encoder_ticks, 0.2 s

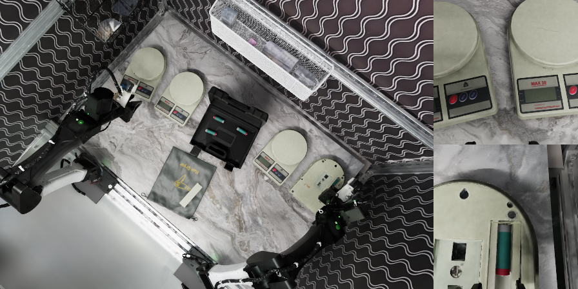R joints -22 133 112 -31 -13 -17, 568 -489 85, 63 -1 -77, -1 -100 0, 22. L joints 4 67 45 -23 3 3, 336 321 152, 70 1 -71, 1 -100 0, 35. Camera 309 -103 1096, 10 8 -99, 64 -77 0
1795,3558,3317,1696,1896,1857,22,2092,2813,2556,1790,2085,2079,35

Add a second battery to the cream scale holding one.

1817,3512,3274,1691,1850,1777,22,2092,2813,2556,1790,2085,2079,35
